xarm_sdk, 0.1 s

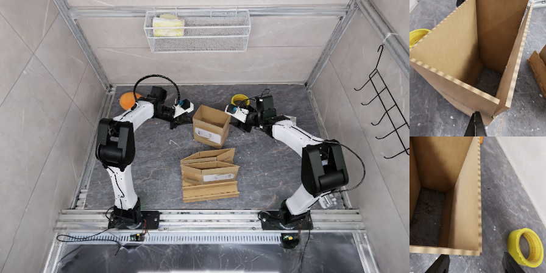R 408 -111 147, 51 61 -60, 86 -36 37, 56. L 399 82 133, 2 -86 -51, -100 -2 0, 0. Camera -150 13 922, 51 1 -86, 0 -100 -1
right.set_servo_cartesian([408.5, -110.7, 147.2, 148.4, -44.8, 90.9])
right.set_gripper_position(500)
left.set_servo_cartesian([399.1, 82.1, 132.7, -179.8, -59.7, -89.0])
left.set_gripper_position(0)

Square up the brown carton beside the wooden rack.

right.set_servo_cartesian([410.4, -109.7, 144.9, 149.0, -44.6, 89.3])
right.set_gripper_position(504)
left.set_servo_cartesian([394.4, 80.1, 130.6, -182.2, -59.6, -86.6])
